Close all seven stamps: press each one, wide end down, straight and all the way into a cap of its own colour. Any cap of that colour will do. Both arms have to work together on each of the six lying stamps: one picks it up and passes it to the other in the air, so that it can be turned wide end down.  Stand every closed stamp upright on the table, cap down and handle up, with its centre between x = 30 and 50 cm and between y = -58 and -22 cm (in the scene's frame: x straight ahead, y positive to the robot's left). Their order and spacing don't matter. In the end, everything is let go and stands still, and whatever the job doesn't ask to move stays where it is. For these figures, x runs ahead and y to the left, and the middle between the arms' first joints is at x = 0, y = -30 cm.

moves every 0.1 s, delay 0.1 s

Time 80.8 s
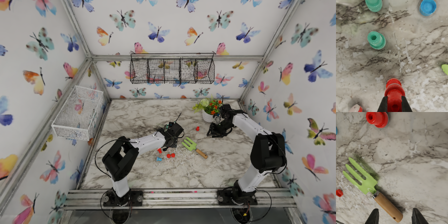C551 R571700365464593507593536494036 L507709358506590544599500485016

R502500507512492492500 L497519497
R500499508514490490500 L497517496
R499499507515489490500 L499510498
R498499506515489490500 L500506499
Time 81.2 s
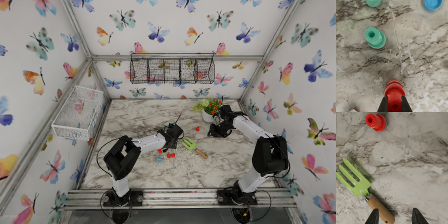C551 R572700365471595515596529505036 L506713358506590543599501485016

R499500505513491491500 L499506498
R498500505512492492500 L498506497
R498500505509494495500 L498505497
R497500504507495496500 L500502498
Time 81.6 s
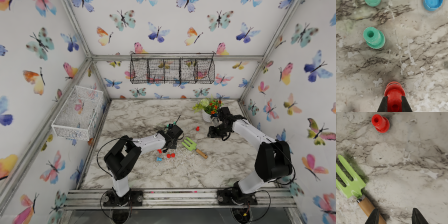C551 R572700364476595521597521515036 L506714358506590543599501485016

R497499505505497498500 L501502499
R497499505503498499500 L501503499
R497499504 L500507499
R497500504 L500510499
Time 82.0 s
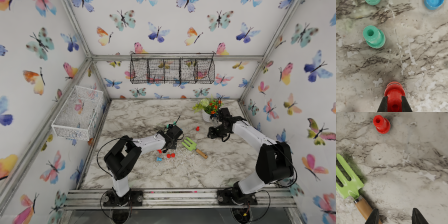C551 R572700364477595524597519518036 L506715358506590543599501485016

R497500504 L500511499
R497500504 L501510499
R498500503 L500507499
R499500502 L500504499
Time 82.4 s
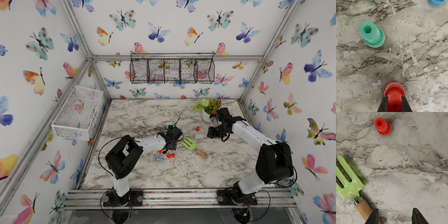C551 R571700365477594525597518519036 L506717358506590544599500485016

L499505498
L498505497498500502490
L498501496498500502490
L497496496497500502490
